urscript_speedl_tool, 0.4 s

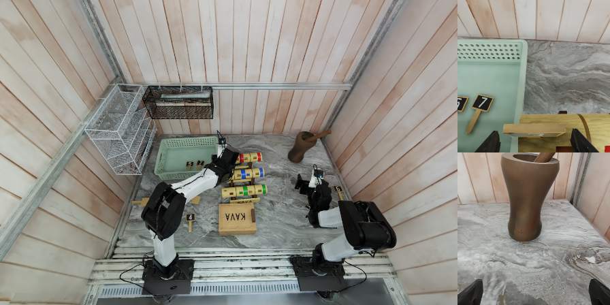R 398 795 492, 16 23 96, 99 -1 -16, 93. L -32 732 575, -9 53 85, 100 1 10, 62. Camera 904, 0 77 63, 100 0 0

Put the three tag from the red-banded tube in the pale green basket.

speedl(in_tool([0.000, 0.000, 0.000, 0.00, 0.00, 0.00]), a=5) # right
rq_move(0) # right
speedl(in_tool([0.000, -0.001, 0.001, 0.00, 0.00, 0.00]), a=5) # left
rq_move(86) # left
